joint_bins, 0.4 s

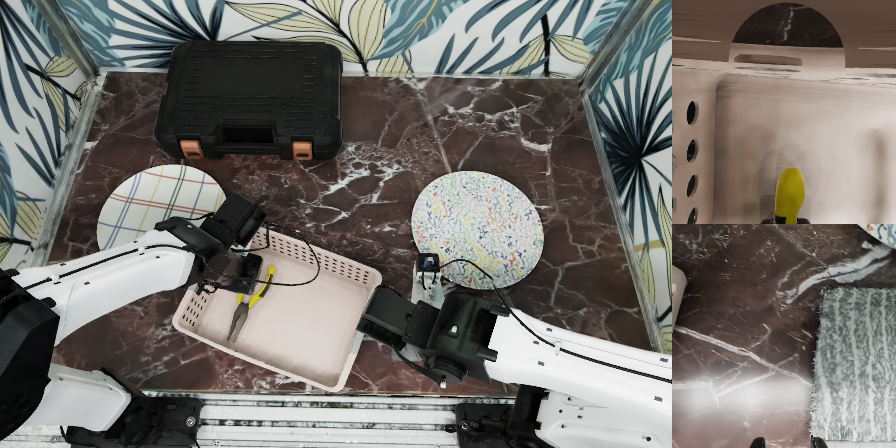R joints 65 71 45 -59 19 65, 133 -141 95, 31 -5 -95, -2 -100 4, 20. L joints -33 88 44 -33 -6 -19, 242 163 29, 21 -4 -98, -25 -97 -1, 11. Camera -27 -10 800, 44 0 -90, 2 -100 0

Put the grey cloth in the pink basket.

134 124 121 125 130 135 57 128 128 128 128 128 128 0
